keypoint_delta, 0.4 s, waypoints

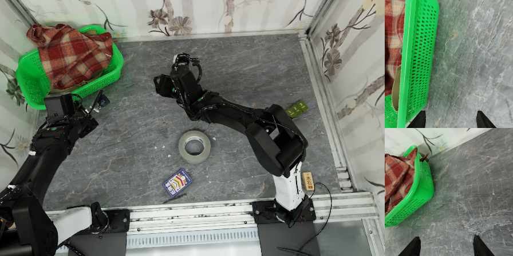R -108 737 462, -59 49 64, 74 64 18, 56. L -375 755 344, -14 77 62, 57 57 -58, 56. Camera 865, -1 93 36, 100 1 0

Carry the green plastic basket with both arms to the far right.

R443503522482497474469512468 L432502512505481533531460532
